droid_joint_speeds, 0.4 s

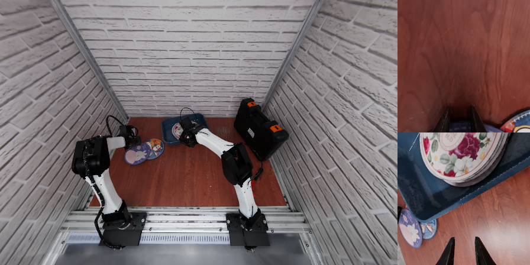R joints 37 123 104 -41 -3 57, 420 30 117, 35 34 -87, -25 -86 -44, 26. L joints 11 120 71 -6 -2 -4, 485 405 14, 55 15 -82, 27 -96 1, 25. Camera -51 -56 804, 63 -1 -78, 1 -100 1

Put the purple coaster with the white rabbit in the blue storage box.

[0.32, 0.08, -0.12, 0.42, 0.04, 0.41, 0.73, 0.00, -0.13, -0.04, -0.10, 0.00, -0.01, 0.73]
